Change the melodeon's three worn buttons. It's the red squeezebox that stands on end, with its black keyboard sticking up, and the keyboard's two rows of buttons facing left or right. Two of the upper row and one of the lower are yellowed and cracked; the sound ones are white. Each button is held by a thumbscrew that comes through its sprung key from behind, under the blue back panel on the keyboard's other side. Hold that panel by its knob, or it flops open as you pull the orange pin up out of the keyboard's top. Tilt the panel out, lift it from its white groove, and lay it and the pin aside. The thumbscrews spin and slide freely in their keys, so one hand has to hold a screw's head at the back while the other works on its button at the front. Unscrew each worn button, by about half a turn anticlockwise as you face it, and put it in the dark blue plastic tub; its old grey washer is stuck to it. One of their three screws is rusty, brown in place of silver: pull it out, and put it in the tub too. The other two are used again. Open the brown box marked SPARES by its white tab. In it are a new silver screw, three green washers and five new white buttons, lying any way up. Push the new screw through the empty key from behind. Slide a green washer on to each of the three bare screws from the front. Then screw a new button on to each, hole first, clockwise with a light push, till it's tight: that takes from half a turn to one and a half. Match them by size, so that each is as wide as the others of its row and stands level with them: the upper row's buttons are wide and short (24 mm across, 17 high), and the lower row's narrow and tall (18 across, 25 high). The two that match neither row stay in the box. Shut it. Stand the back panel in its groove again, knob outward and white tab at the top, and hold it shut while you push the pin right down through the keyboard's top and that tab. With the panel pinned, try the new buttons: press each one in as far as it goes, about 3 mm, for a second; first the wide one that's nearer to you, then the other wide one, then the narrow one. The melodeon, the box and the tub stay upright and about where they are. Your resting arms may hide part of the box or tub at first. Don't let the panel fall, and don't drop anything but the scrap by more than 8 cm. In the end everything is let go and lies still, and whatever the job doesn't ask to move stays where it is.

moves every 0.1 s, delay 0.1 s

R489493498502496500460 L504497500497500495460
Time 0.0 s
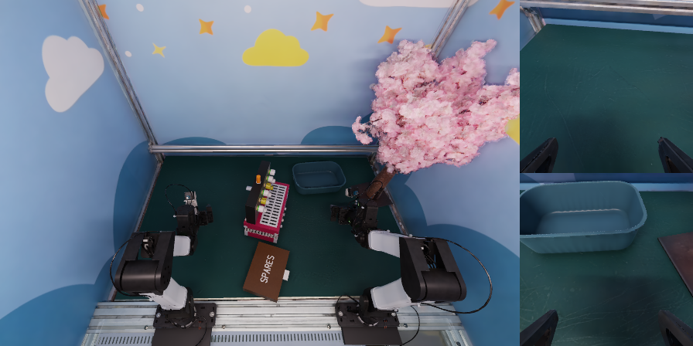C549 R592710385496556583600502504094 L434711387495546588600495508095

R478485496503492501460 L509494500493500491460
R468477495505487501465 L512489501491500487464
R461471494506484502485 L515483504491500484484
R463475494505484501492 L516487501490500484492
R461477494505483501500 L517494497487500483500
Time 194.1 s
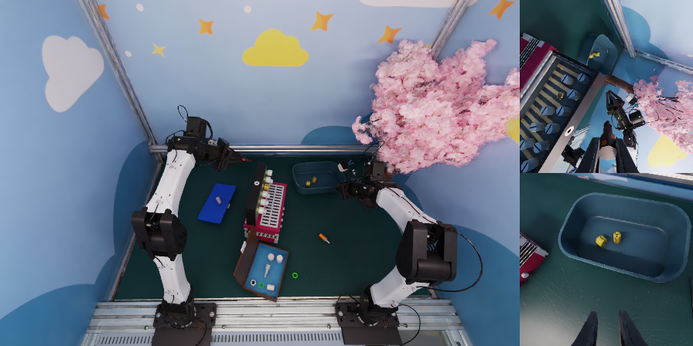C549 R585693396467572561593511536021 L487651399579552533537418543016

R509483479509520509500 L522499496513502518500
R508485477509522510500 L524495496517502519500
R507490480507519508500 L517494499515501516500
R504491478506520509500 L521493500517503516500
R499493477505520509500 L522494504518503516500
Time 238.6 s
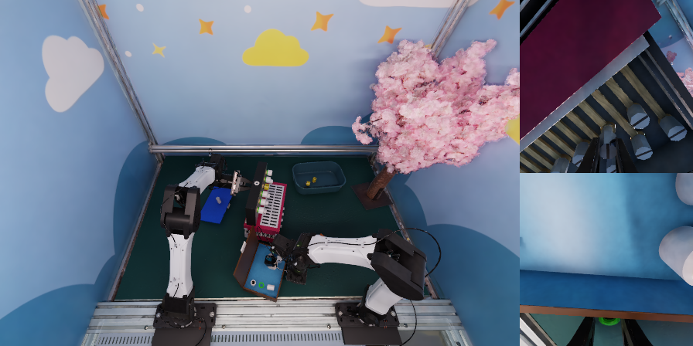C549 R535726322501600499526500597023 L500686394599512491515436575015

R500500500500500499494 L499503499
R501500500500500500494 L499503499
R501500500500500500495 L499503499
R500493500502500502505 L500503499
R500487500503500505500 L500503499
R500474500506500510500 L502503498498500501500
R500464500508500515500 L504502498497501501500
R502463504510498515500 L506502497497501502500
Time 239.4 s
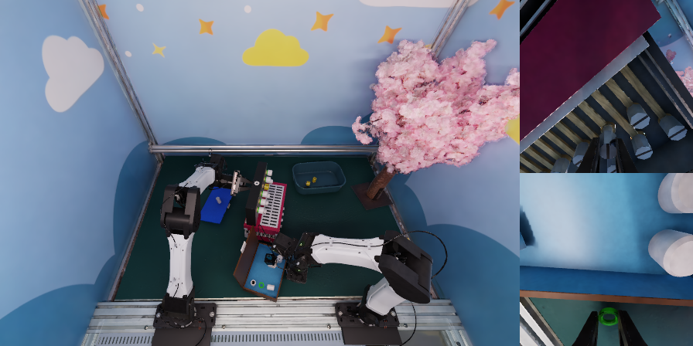C549 R534722323495600503526499597020 L500686394599511491514435575015

R503468509511495513500 L508502497497501502500
R504475519513491511500 L510502497497502502500
R504479526516488510500 L511502497498502502500
R501480532519485510500 L511502497498502502504
R496478536521482511500 L511502497498502502500
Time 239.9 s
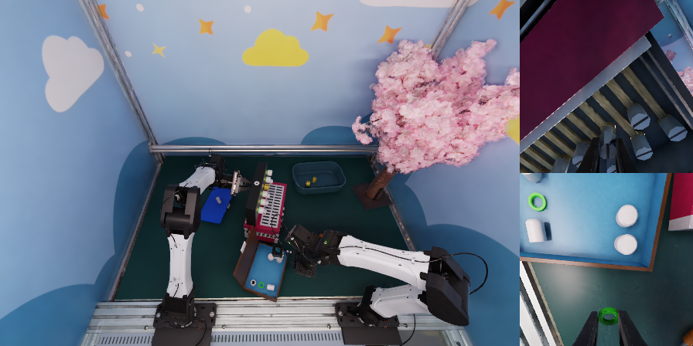C549 R535709329477596517520488597020 L500686394599511491514436576015

R493477539523481512500 L510502497498502502500
R491477539523480513500 L509502497499502502500
R489477538524479513500 L508502497499502502500
R486476537524479514500 L507502497
R484475537524478515500 L505502498
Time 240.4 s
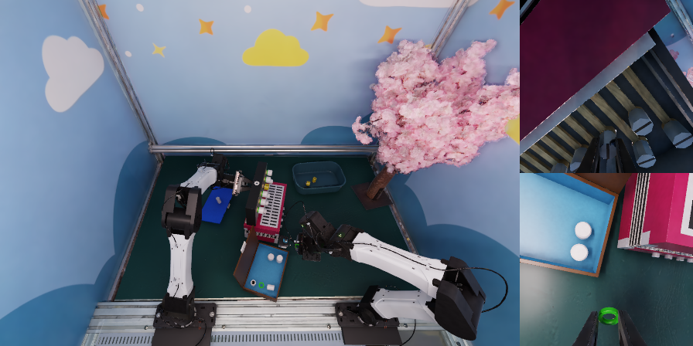C549 R536703342464588531507469595020 L502686394599512490516436575015

R482474537525478515500 L502502498
R481473537526478516500 L502502498
R479474537526477515500 L502502498
R479477536525477515500 L502502499
R479478536525477515500 L502502498
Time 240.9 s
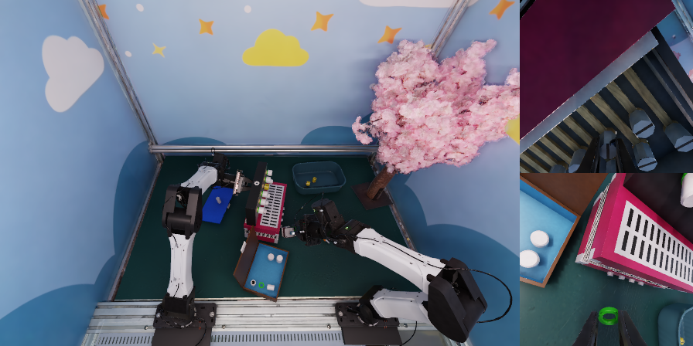C549 R533696358443571541493446584020 L502686394599513489516437576015

R479476534526477516500 L502502499
R478474533527477516500 L502502498
R478472533528477516500 L502502499
R478470533529477516500 L502502499
R478466534530478517500 L502502499
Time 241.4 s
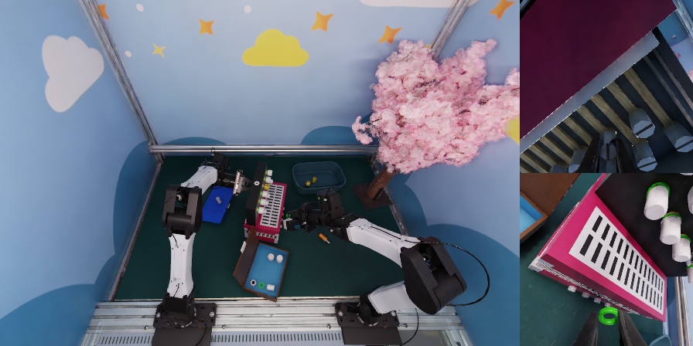C549 R529696370427556540485431571020 L502686394599513489516437576015

R478463534531478518500 L502502498
R479463532531478518500 L502502498
R480465531530478517500 L502502498
R481467528530479516500 L502502498
R483469524529480515500 L502502498
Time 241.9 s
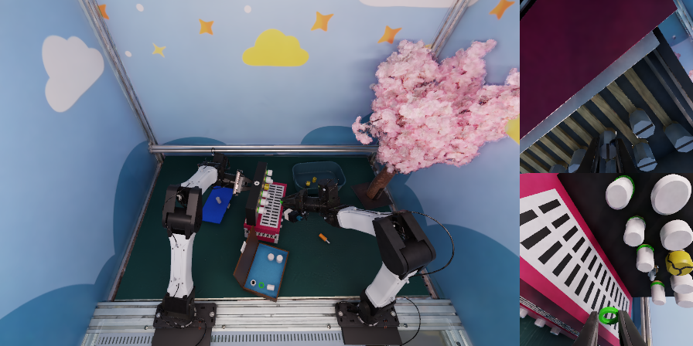C549 R523692384412533533486414548020 L502686394599513489516437576015

R488473513523484512500 L502502498
R489476508520487510500 L502502499
R489477506518488509500 L502502499
R491481506515491507500 L502502498
R491486503511494505500 L502502498
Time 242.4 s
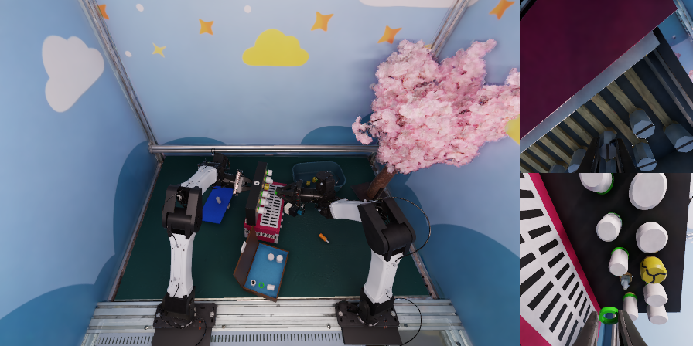C549 R518687391404517524491405529020 L502686394599513489516437576015

R490488500508496503500 L502502499
R489489500507497503500 L502502499
R489491501506498502500 L502502498
R488493500505498502500 L502502499
R487494501504499502500 L502502498
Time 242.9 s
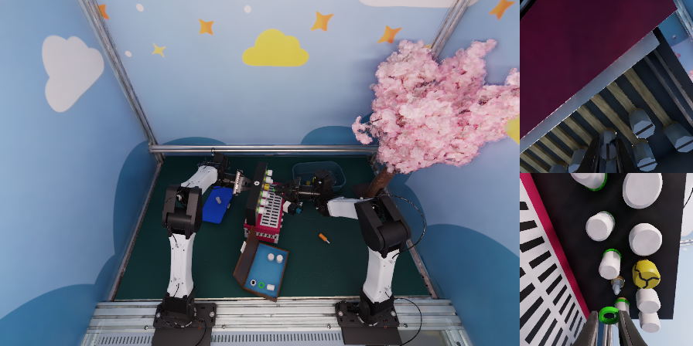C549 R516685392403514522492403524020 L502686394599513489516437576015

R488494503504500502500 L502502499
R491494503504500502500 L502502498
R494493502504500502500 L502502498
R496493502503500502500 L502502498
R497493502503500502500 L502502499
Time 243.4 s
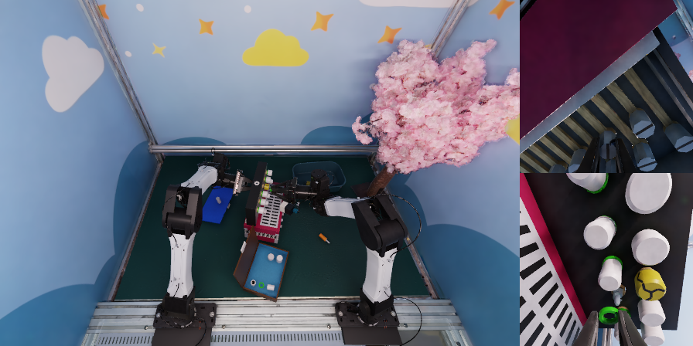C549 R513685392403513521492403523020 L502686394599513489516437576015

R497493502503500502500 L502502498
R497494501503500502500 L502502498
R497495501503500502500 L502502498
R497496500 L502502498
R499498500 L502502498
L502502499
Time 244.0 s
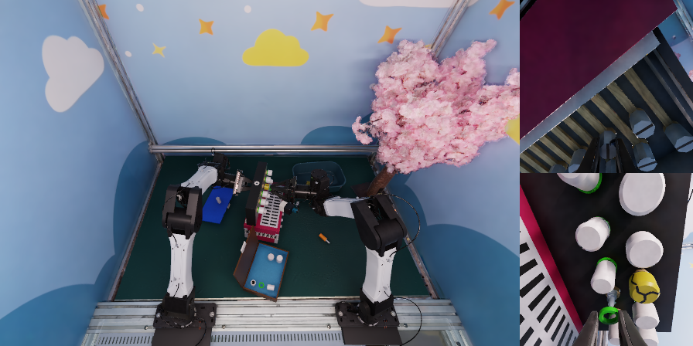C549 R512684393403511521493402521020 L502686394599513489516437576015

L502502498
L502502498
L502502499
L502502499
R500502500 L502502498
L502502498
R499502500 L502502499
R498502501 L502502498
R497502501 L502502499
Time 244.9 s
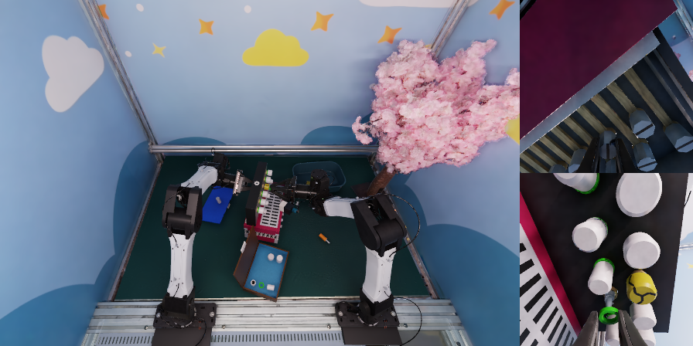C549 R512684393403511521494402520020 L502686394599513489516437576015

R497502500 L502502499
R497500500 L502502498
R498499500 L502502498
R498498501 L502502499
R498498501 L502502499
R499498501 L502502498
L502502498
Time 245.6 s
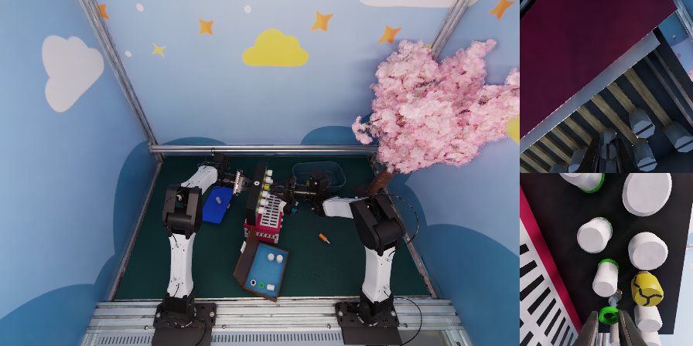C549 R512685393403511521493402521020 L502686394599513489516437576015

L502502499
L502502499
L502502498
L502502499
L502502499
R499500500 L502502498
R496500500 L502502498
R493500501 L502502499
R492500502 L502502498
R493500502 L502502499
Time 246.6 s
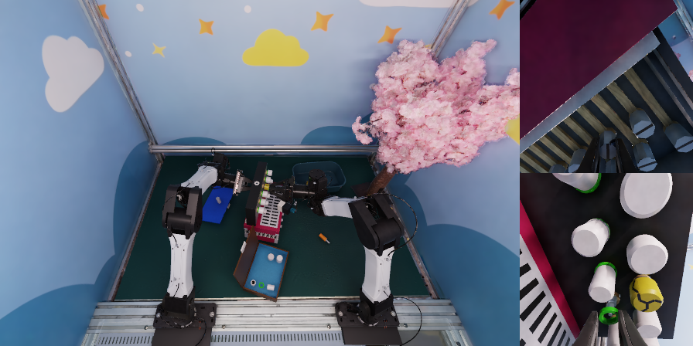C549 R510684393403511520493402520020 L502686394599513489516437576015

R494501501 L502502499
R496501501476503504500 L502502499
R497501501453505509500 L502502498
R498501501435507512500 L502502499
R497502501425508514500 L502502499
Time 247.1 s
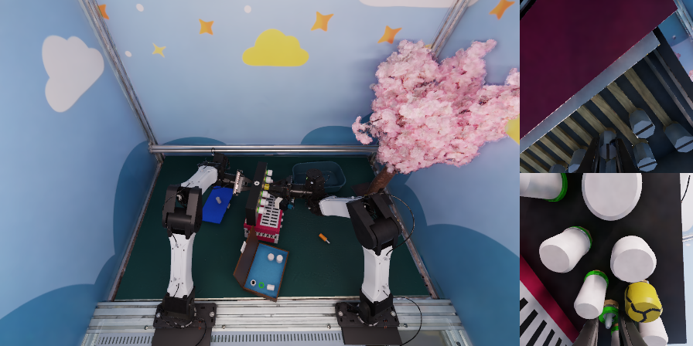C549 R508684393403510520499409542020 L502686394599513489516437576015

R497502501420508516500 L502502498
R497502501418508516500 L502502499
R496503502416508517500 L502502499
R497503502416508517500 L502502499
R497503502439506512500 L502502499
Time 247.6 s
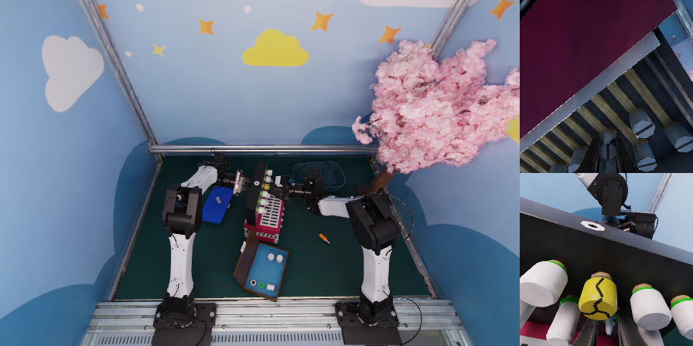C549 R507686394403510520520492598020 L502686394599513489516437576015

R496503501462504507500 L502502498
R496503501480502503500 L502502499
R497503501490501501500 L502502499
R498503500495501500500 L502502498
R499503500497501500500 L502502499
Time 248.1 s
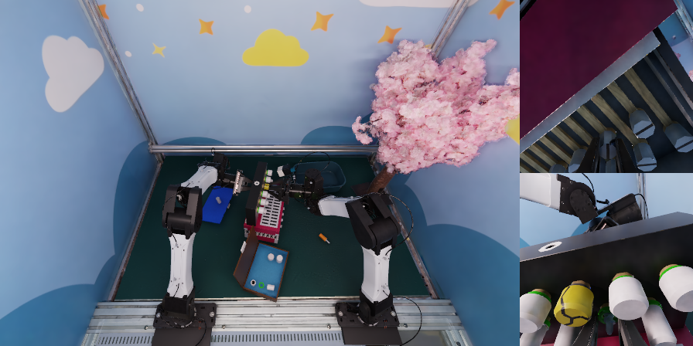C549 R507686394403510520522523595020 L502686394599513489516437576015

R500500500500500500500 L502502499
L502502498
L502502499
L502502499
L502502498
L502502499
L502502499
L502502499
L502502499
L502502499
L502502499
L502502499
L502502499499500499514
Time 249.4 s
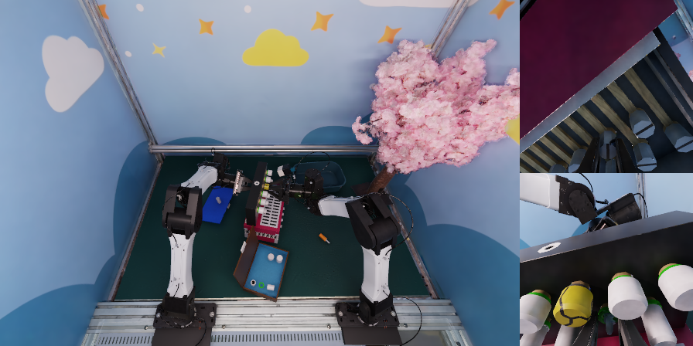C549 R507686394403510520522525594020 L502686394599513489516437576015

L502502499499500499513
L501501499500500499509
L498498503
L498498503503500499500
L498498503503500499500
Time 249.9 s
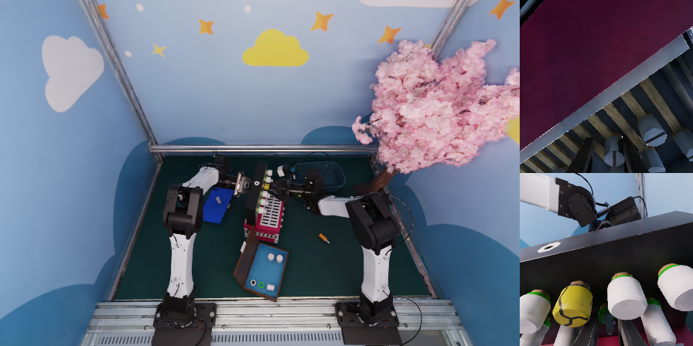C549 R507686394403510521522524594020 L503687392598513488517440578028

L493497504503498499500
L488496505502497499500
L479495506502495500500
L470494507501492500500
L467493506501492501500
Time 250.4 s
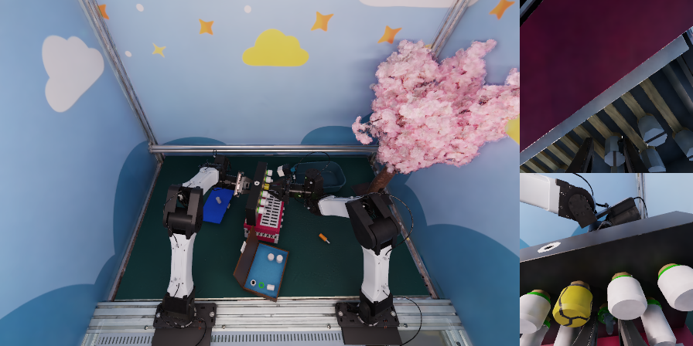C549 R507686395403510521523524594020 L502687392599511488516439578028

L465492507501491502500
L471491506502493502500
L478489505504495502500
L482486504506497501500
L485483505508498500500
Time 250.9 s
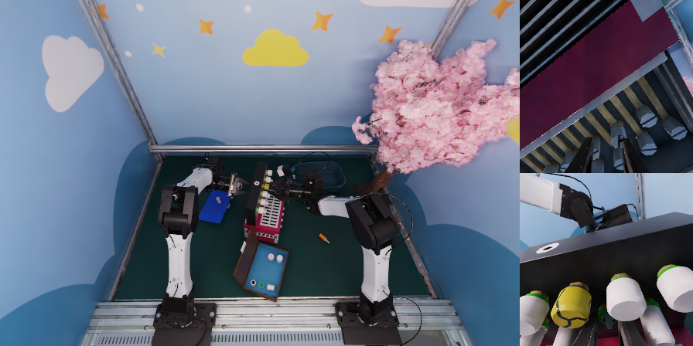C549 R507686395403510521523524594020 L496689393599514493514443581029

L485480508510498500508
L484482509510497499508
L483485509509497499505
L483486509509497500500
L483484509510498500500
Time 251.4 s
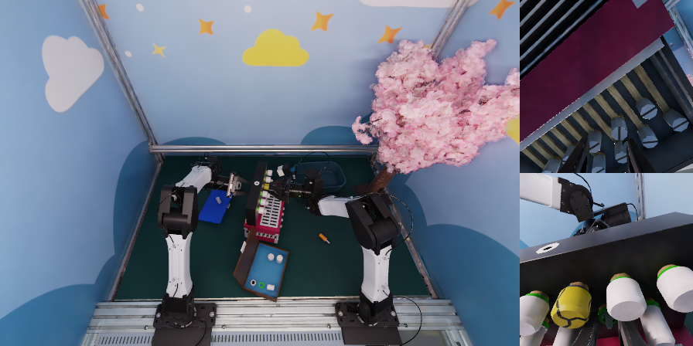C549 R507686395403510521523524594020 L495687392598516492516440578036

L483483510511498500500
L483484509511499500500
L482486508511499501500
L481486508512499501500
L480485506512499502500
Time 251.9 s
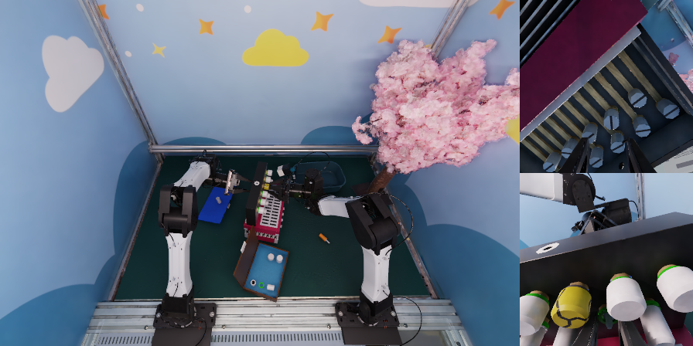C549 R507686395403510521523524594020 L494684393598519492519434572036

L479482505516500503500
L478479504519501505500
L478475501523503507500
L478473499526504508500
L480471495527505509500
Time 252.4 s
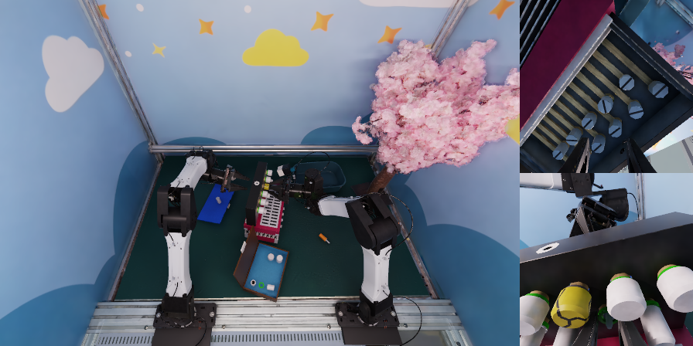C549 R507686395403510521523524594020 L490680392596527491528423558036

L482468492529506510500
L486462489530506510500
L489455487533507510500
L493453485534508510500
L497457483533509511500
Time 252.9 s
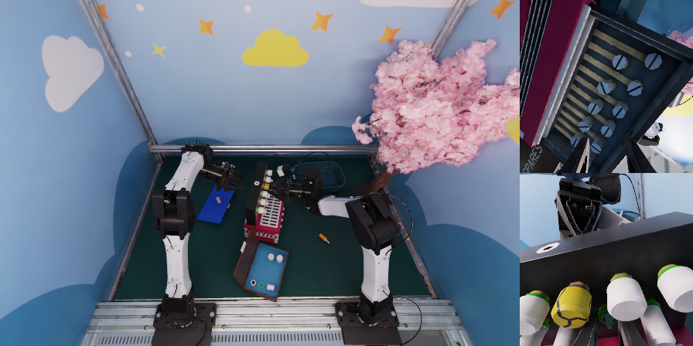C549 R507686395403510521523524594020 L488674388590542491543416533036

L501462481532510511500
L503465481531511511500
L503468480530511511500
L504471480529511511500
L505474479528511512500
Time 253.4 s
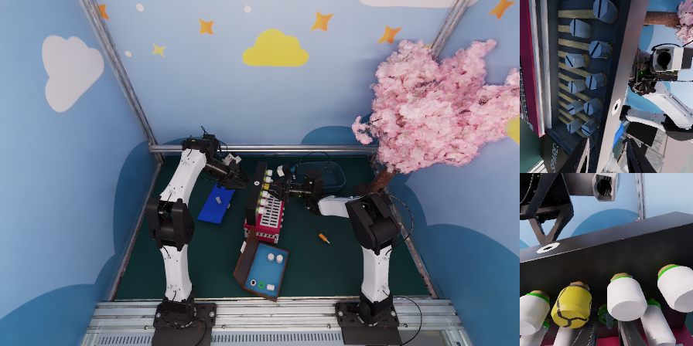C549 R507686395403510521523524594020 L492666380582556491557418504036

L506475480529512512500
L507477481529513511500
L508478482529513511500
L508481482528514511500
L508483483527514511500
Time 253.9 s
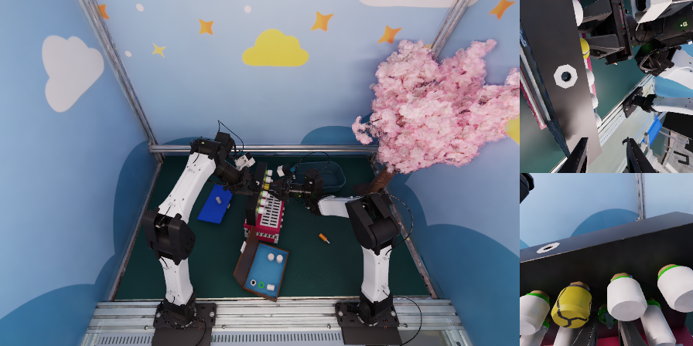C549 R507686395403510521523524594020 L499663368570571490567431473036

L508485484527515511500
L508487484526515510500
L508490485525516510500
L508491487525516509500
L508494489524517509500
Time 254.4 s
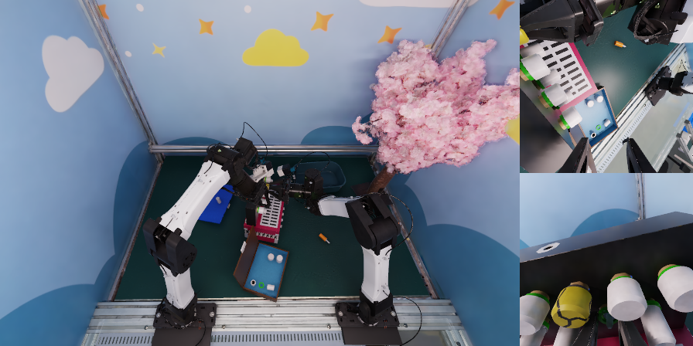C549 R507686395403510521523524594020 L507664355553584491566453442036

L508496490524517508500
L507499491523518508500
L507500492522519507500
L507502495521519506500
L507505497520520505500
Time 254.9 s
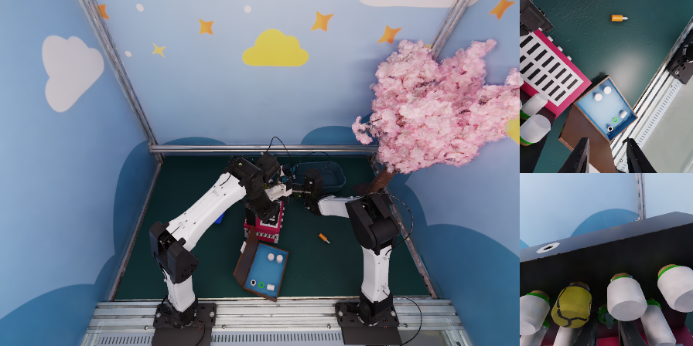C549 R507686395403510521523524594020 L512671345535593492552473419036

L506509498519521505500
L506510499519521504500
L505513500518522503500
L505515502516523503500
L504516505515522501500
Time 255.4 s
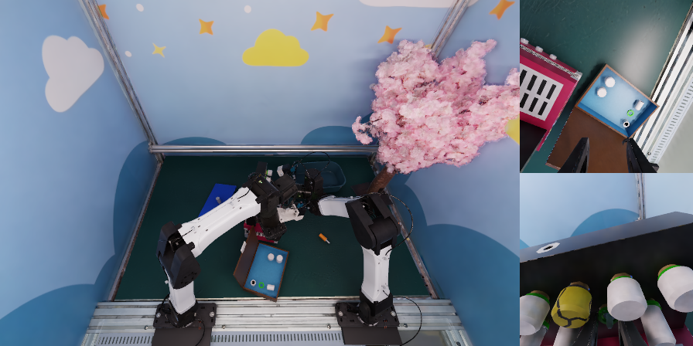C549 R507686395403510521523524594020 L514684337518598494528489405036

L504514508514520500500
L504512510512517499500
L505506512511514497500
L505504513510511496500
L504503513508509495500
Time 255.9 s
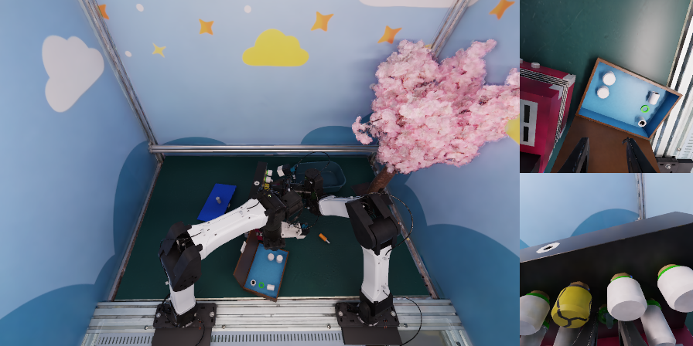C549 R507686395403510521523524594020 L513693335511599497508496400036

L504500512507507495500
L505498512507506495500
L506497512507506495500
L505498511506505495500
L504498511505505495500
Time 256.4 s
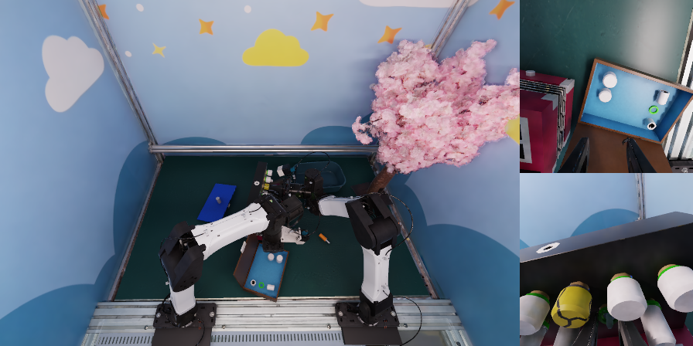C549 R507686395403510521523524594020 L513698335509600499498499400036

L504497511505504495500
L505494511505502495500
L505493512505501495500
L505492512504500495500
L505492512504500495500
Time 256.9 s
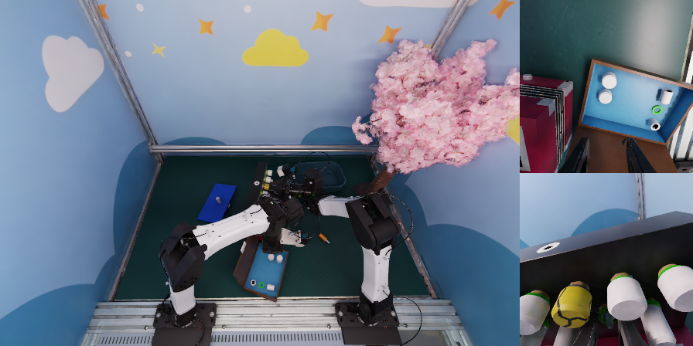C549 R507686395403510521523524594020 L513699335508600499495500400036

L505492511504500495500
L505492511504500495500
L504492510504500495500
L503492507503500496500
L501493506502499497500
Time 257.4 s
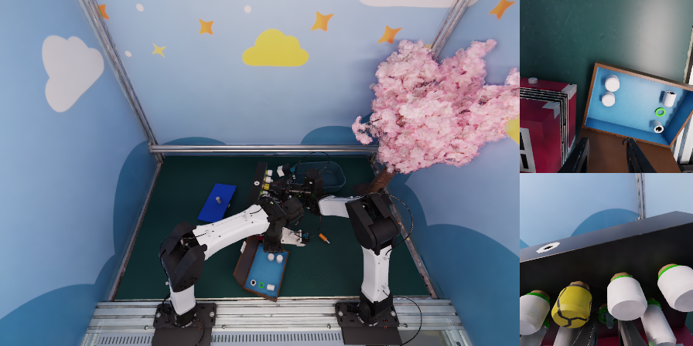C549 R507686395403510521523524594020 L514699336510599501494502400036

L500493504502499497500
L500493503
L500494501
L499498500
hold
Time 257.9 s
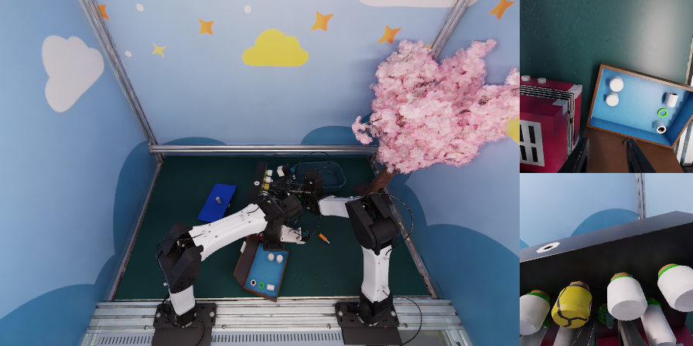C549 R507686395403510521523524594020 L514697337513599503494504400036

hold
hold
L499502499
L499502499
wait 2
L498516498500506503500
L496529498501511505500
L496530498501512505500
L498530499501513505500
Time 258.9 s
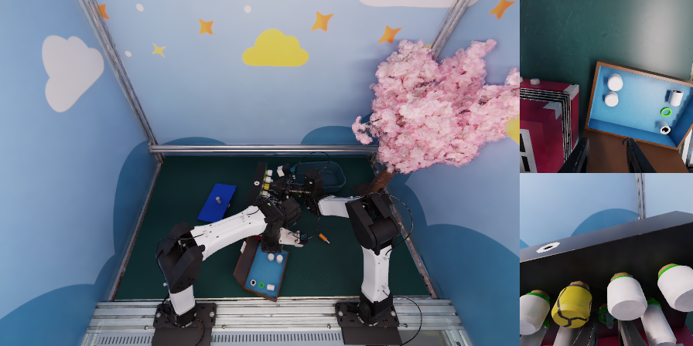C549 R507686395403510521523524594020 L512703336509600502488503401036

L502528500502512504500
L501529500501512504500
L501526500500509504500
L502523500500507503500
L503520499500505502500
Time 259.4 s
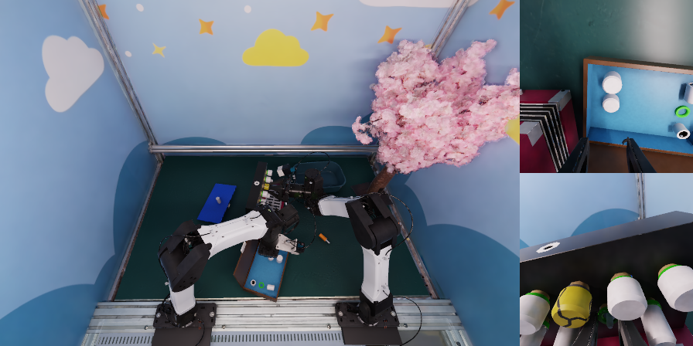C549 R507686395403510521523524594020 L511710337507600503478505403036

L502520498500503502500
L502518498499502502500
L502518498
L502518498499502502500
L501519497498502503500
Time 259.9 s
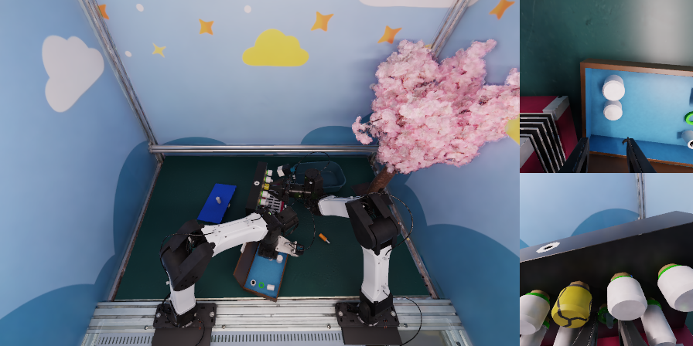C549 R507686395403510521523524594020 L512714337508600504476506403036

L501516497498501503500
L501512497499501502500
L501510497
L500509496499501502500
L501507497
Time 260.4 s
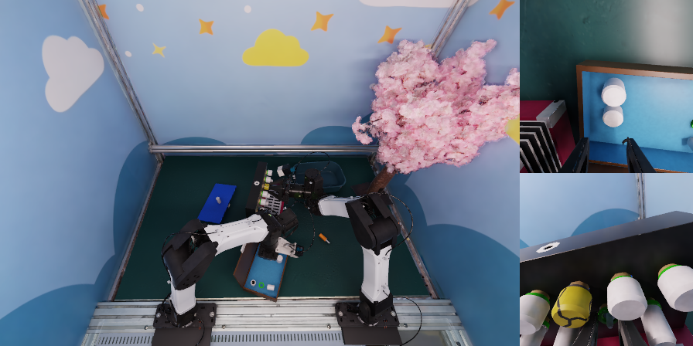C549 R507686395403510521523524594020 L512716337508600504475506403036

L500507497498501503500
L500507497498501503500
L500505497
L501501498
L501498499
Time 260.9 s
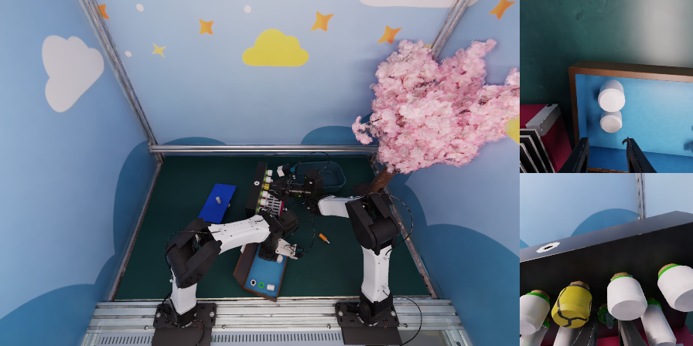C549 R507686395403510521523524594020 L511718337506600503475504403036

L501497500
L501497500
L501498501
hold
hold
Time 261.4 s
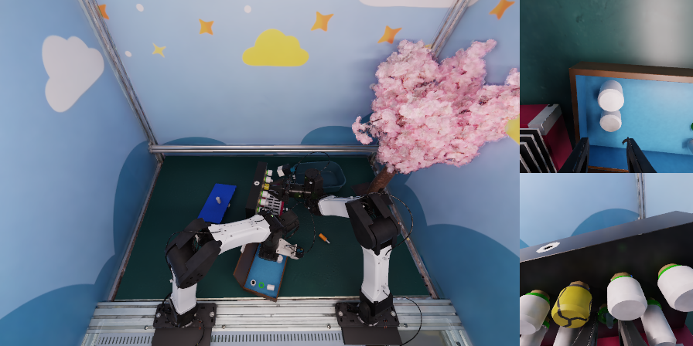C549 R507686395403510521523524594020 L512718337506600503474504403036

hold
L501503500
L501506499499500501500
L501511499498500502500
L501513499498500503500
L502512499498499503500
L502508499
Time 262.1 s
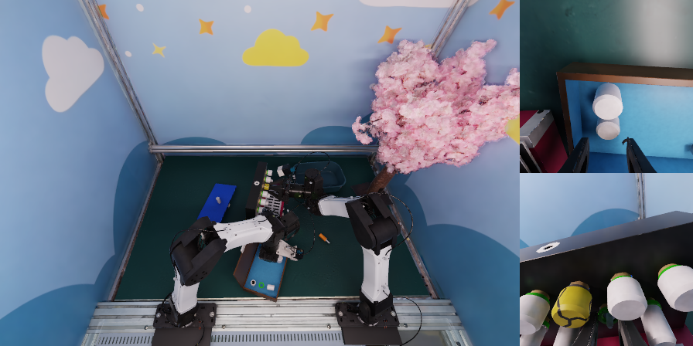C549 R507687395403510521523524594020 L511721336502600500474501403036

L502506500
L501507500499499501500
L501508500
L501509500499499502500
L501507501
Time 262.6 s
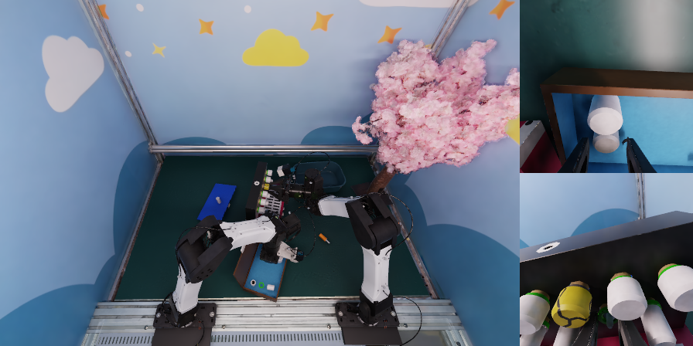C549 R507687395403510521523524594020 L511724336499600498474498404036

L502504501
L502502501
L502500501
L502500501
L502500501
L502501501
L502500501
L502500501
hold
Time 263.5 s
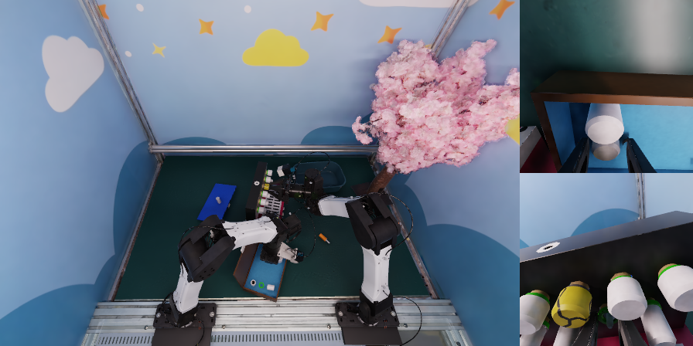C549 R507687395403510521523524594020 L511726336498600498474498404036

hold
hold
hold
hold
hold
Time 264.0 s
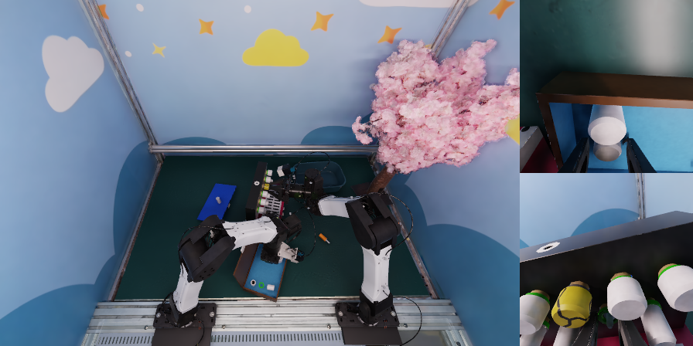C549 R507687395403510521523524594020 L512726336499600498475498403036

L500500500500500500464
L499501500499500500464
L500501500499500500478
L499501500499500500478
L499500500499500500478
L499497499500500499490
L500494498
L499491494501502498490
L498488489501503497490
L498488481501504498490
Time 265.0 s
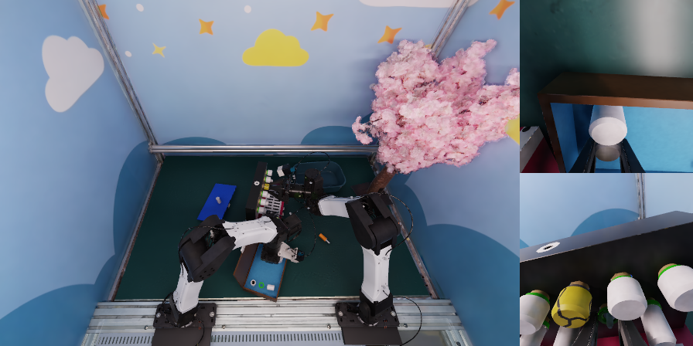C549 R507687395403510521523524594020 L512725336499600499474498403023

L498489477500505499490
L498491481500503499490
L498494484500499500490
L497495485499497500490
L499495485499496500490
